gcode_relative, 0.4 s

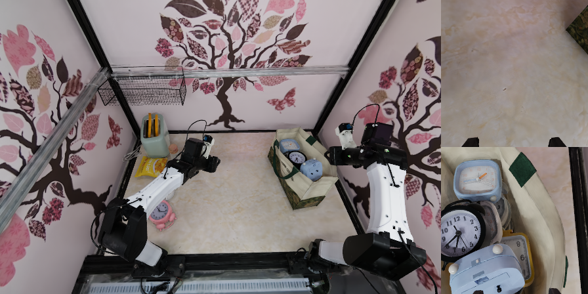R 319 -385 307, 64 3 -77, 2 -100 -2, 45. L 382 86 198, 58 -48 -65, -47 -86 22, 48. Camera -116 60 891, 64 -1 -77, -2 -100 -1

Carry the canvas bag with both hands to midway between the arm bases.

T1 G91 G1 X-3.5 Y-10.0 Z-4.3 A0.0 B0.9 C-3.7 S44.1
T2 G91 G1 X10.5 Y-43.7 Z-7.6 A-2.5 B-0.9 C-5.4 S47.8
